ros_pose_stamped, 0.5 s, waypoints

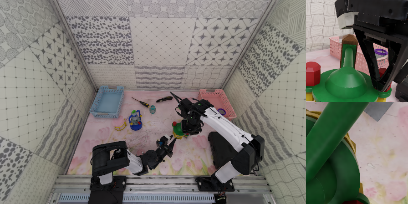R 231 -152 179, -2 -1 -100, -7 -100 1, 34. L 197 -60 182, 73 -68 8, -68 -73 10, 21. Camera -112 59 886, 63 0 -77, 1 -100 1
right_pose: {position: {x: 0.2314, y: -0.1516, z: 0.1794}, orientation: {x: 0.999, y: -0.033, z: -0.009, w: 0.006}}
right_gripper: {position: 0.0337}
left_pose: {position: {x: 0.1967, y: -0.0604, z: 0.1821}, orientation: {x: 0.644, y: -0.214, z: 0.669, w: 0.303}}
left_gripper: {position: 0.0214}

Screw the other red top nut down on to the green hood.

right_pose: {position: {x: 0.2356, y: -0.1470, z: 0.1794}, orientation: {x: 0.999, y: 0.049, z: -0.003, w: -0.002}}
right_gripper: {position: 0.0286}
left_pose: {position: {x: 0.1975, y: -0.0537, z: 0.1291}, orientation: {x: 0.690, y: -0.259, z: 0.632, w: 0.239}}
left_gripper: {position: 0.0224}
